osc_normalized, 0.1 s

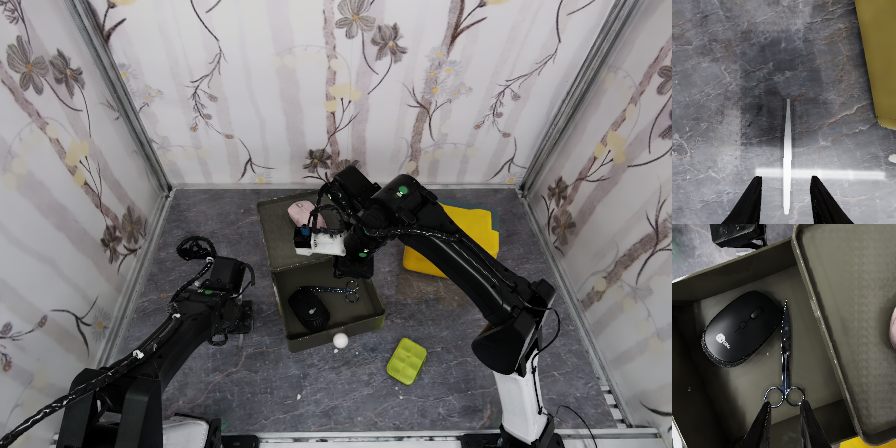R 285 44 247, 7 36 -93, 100 -7 5, 20. L 264 276 61, 33 2 -94, 4 -100 -1, 31. Camera -119 61 886, 63 -1 -78, -1 -100 1

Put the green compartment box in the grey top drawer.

[-0.035, -0.121, 0.010, 0.001, -0.042, 0.173, 0.15, 0.000, 0.000, 0.000, 0.000, 0.000, 0.000, 0.37]
